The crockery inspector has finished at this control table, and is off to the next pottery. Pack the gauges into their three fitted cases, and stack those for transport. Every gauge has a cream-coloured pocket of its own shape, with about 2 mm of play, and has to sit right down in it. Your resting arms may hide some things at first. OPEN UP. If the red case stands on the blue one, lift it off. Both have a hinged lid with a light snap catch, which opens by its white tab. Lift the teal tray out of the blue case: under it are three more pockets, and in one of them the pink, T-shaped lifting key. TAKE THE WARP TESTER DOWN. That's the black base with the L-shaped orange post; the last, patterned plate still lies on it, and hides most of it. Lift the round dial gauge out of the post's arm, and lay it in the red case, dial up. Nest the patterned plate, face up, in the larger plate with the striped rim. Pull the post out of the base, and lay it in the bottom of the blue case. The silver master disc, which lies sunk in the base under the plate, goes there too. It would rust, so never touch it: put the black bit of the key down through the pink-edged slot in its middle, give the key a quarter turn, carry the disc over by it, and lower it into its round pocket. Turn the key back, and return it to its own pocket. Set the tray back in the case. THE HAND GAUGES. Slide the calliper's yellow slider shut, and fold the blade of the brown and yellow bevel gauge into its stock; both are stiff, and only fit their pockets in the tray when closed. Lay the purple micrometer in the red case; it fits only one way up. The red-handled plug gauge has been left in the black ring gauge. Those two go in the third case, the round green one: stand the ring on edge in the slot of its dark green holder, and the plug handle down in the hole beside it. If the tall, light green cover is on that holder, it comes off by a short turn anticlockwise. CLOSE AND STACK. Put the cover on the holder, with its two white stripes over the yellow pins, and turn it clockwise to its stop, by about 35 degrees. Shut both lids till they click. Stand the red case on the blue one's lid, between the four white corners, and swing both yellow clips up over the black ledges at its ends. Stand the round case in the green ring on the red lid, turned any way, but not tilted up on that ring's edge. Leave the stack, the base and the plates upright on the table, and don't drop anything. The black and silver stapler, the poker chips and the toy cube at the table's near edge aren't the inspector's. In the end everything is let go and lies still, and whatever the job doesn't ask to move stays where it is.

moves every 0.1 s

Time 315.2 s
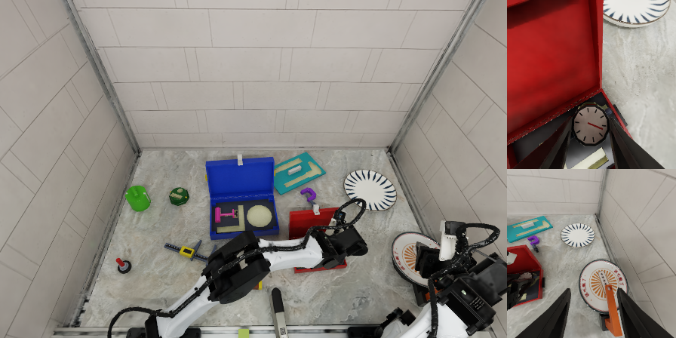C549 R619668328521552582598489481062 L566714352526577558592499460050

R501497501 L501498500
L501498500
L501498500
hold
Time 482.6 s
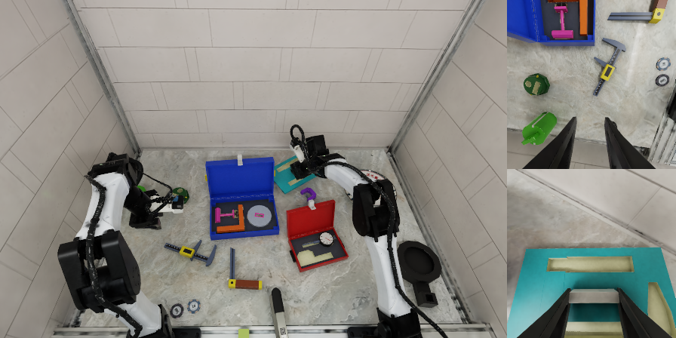C549 R549712434475577559586490550060 L431685354524597508510506401039

R525426502513505492490 L482485482501500500500
R519424495511504498490 L488486486
R513428487507504503490 L497487490
R510441483504503505490 L502488493501503500500
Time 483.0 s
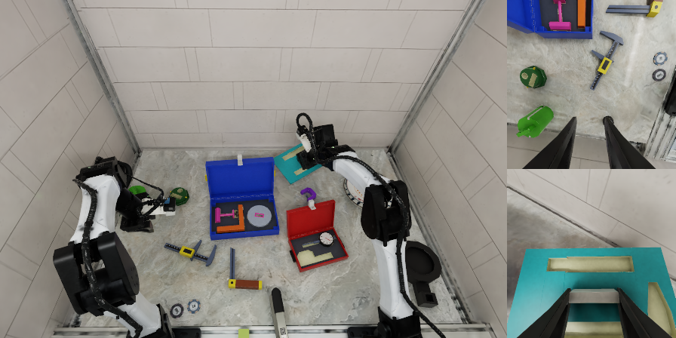C549 R553695434478571566587483547060 L427684351524597508512505401039

R504446478501503509490 L502488494
R499449472498502512490 L502488494
R497455474498502512490 L502489494
R492453470498502513490 L502491495
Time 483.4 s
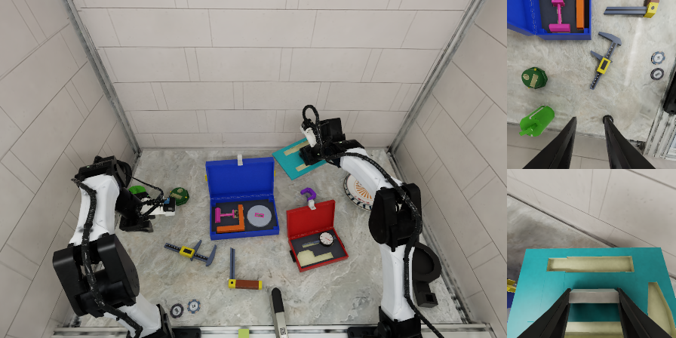C549 R553685429473570566588491546060 L427682350523597509511506401039

R488452466498501514490 L502494496
R489459469498501512490 L501498498
R485459465498501512490
R480461461497501512490
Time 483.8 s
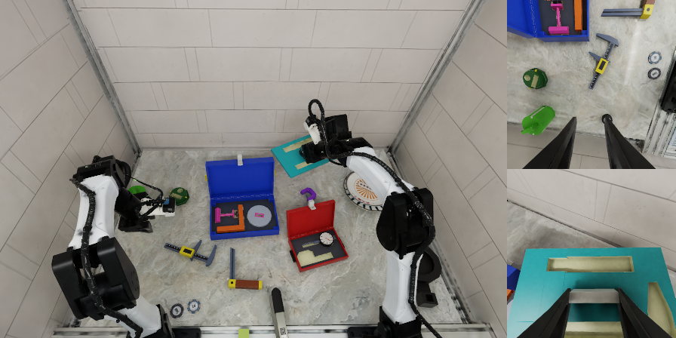C549 R550677422467569564589500545060 L428681349523597509510506401039

R481468464497501510490
R478469461497501509490
R474472457497501508490
R478477460497501507490
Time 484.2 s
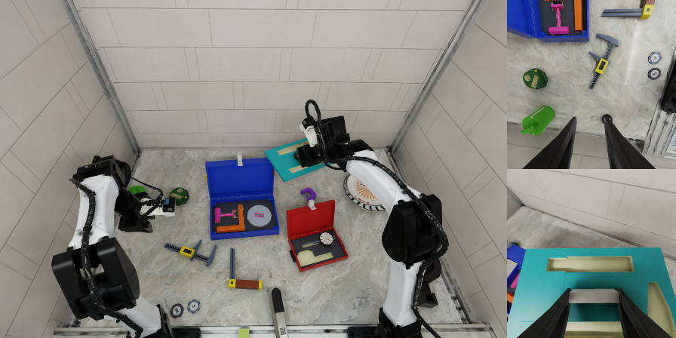C549 R543672413462569561589508546060 L428681349524597509510507401039

R479479460497503505490
R481482461498505503490
R486485465498506501490
R484489464498507499490
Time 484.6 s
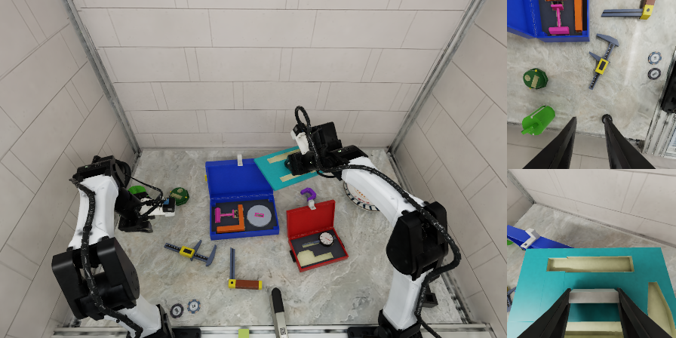C549 R535671402460571558588511546060 L428681349524597509510507401039

R485491465499508497490
R492492472500508498490
R490496472500510496490
R490498472500513494490
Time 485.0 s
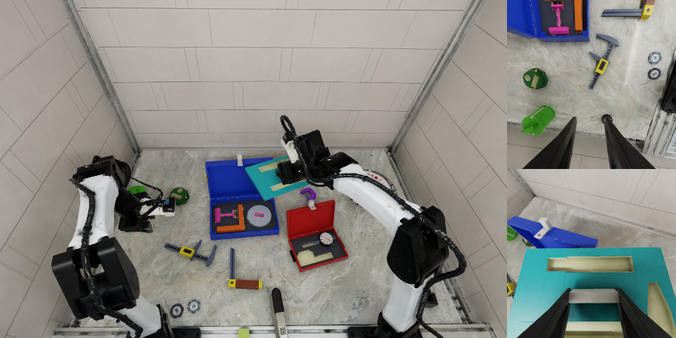C549 R527673394465574558590509543060 L428681349524597509510507401039

R494497476500513494490
R489501475500515493490
R489505477501518491490
R493505483501518491490
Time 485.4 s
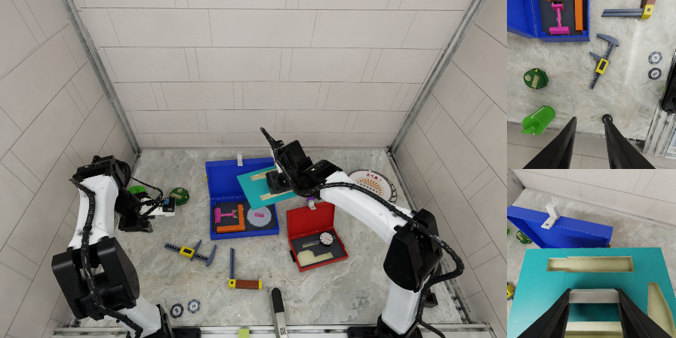C549 R520676386475577559593503536060 L428681350524597509510507401039

R485508486501519491490
R482510492501521491490
R485508495502521492490
R482510492502519494490
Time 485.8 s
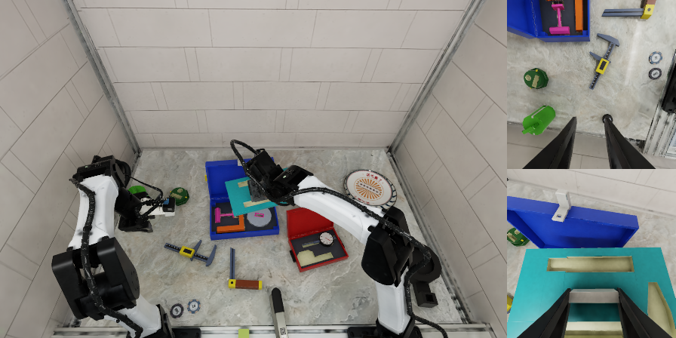C549 R509681382487579560597497525060 L428681350524597509510507401039

R483510492503519495490
R485506495504517497490
R482508496504515499490
R480510496504514500490
